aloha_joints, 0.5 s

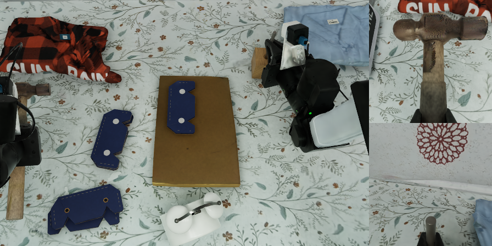R joints 8 126 51 69 -8 0, 526 -202 97, 96 28 -7, 28 -96 0, 6. L joints -12 64 34 -22 -20 -10, 296 302 110, 65 21 -73, 14 -98 -16, 23. Camera 3 -1 696, 48 -1 -88, 0 -100 1
[-0.206, 1.111, 0.593, -0.376, -0.346, -0.166, 0.24, 0.148, 2.202, 0.896, 1.208, -0.139, -0.003, 0.07]

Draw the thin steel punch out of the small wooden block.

[-0.440, 1.045, 0.464, 0.199, -0.537, 0.466, 0.00, 0.175, 2.057, 0.866, 1.219, -0.102, -0.002, 0.00]
